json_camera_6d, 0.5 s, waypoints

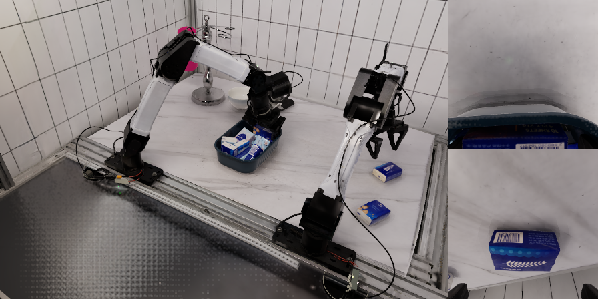R 506 2 1083, 16 94 31, 87 -28 40, 89. L 145 -72 1213, 22 57 80, 79 38 -48, 89. Camera 718, 1 -80 -59
{"right": {"position": [0.506, 0.002, 1.083], "rotation": [-0.462, -0.210, 0.862, 0.873, -0.279, 0.400], "gripper": 0.089}, "left": {"position": [0.145, -0.072, 1.213], "rotation": [0.575, -0.733, 0.365, 0.789, 0.379, -0.483], "gripper": 0.089}}

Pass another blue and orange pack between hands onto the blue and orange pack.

{"right": {"position": [0.506, 0.002, 1.082], "rotation": [-0.466, -0.218, 0.858, 0.872, -0.280, 0.402], "gripper": 0.089}, "left": {"position": [0.139, -0.066, 1.220], "rotation": [0.589, -0.715, 0.377, 0.784, 0.391, -0.482], "gripper": 0.090}}
